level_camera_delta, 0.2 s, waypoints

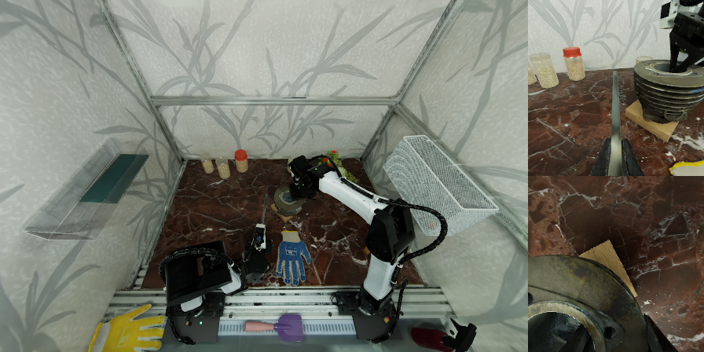R 152 668 440, -7 95 31, 98 1 20, 43. L -9 678 293, 13 9 99, 99 1 -13, 8. Camera 798, 0 77 64, 100 0 0

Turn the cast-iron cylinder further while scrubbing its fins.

R508510495499525498457 L501500500500501501492
